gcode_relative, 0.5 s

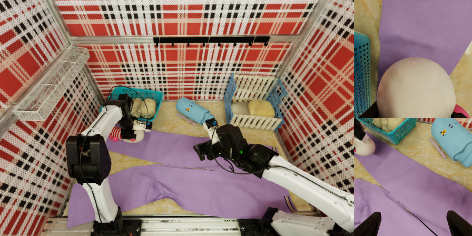R 287 -65 212, 60 45 -66, 47 -87 -16, 89. L 413 284 111, 14 -8 -99, -99 -2 -14, 61. Camera -50 55 797, 64 0 -77, -1 -100 0

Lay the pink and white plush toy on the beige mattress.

T1 G91 G1 X0.6 Y-1.0 Z-0.7 A0.0 B0.0 C0.1 S89.0
T2 G91 G1 X9.1 Y-39.1 Z14.4 A-5.5 B5.5 C19.2 S19.4
